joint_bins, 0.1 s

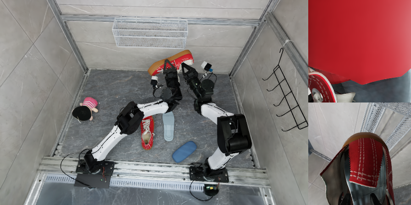R joints 13 95 53 59 -19 72, 465 -144 340, 81 52 28, 43 -20 -88, 25. L joints -51 147 118 77 -60 -63, 488 -62 322, 88 29 37, -43 17 89, 86. Camera -174 -27 938, 56 3 -83, 6 -100 0

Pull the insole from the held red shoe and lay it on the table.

128 129 129 128 128 128 70 128 128 128 128 128 128 123
